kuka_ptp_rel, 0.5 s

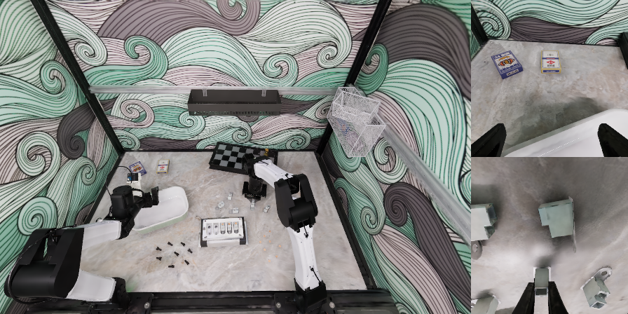R joints 20 128 99 -62 0 29, 398 -156 31, 0 0 -100, -16 -99 0, 14. L joints 1 84 27 31 0 -3, 392 309 114, 90 1 -43, 4 -100 5, 91. Camera -123 -65 854, 69 -1 -72, 0 -100 1

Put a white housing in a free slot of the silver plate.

R: PTP_REL {A1 3.38, A2 -5.29, A3 6.65, A4 -12.04, A5 -4.75, A6 0.64}
R: GRIP(0.0)
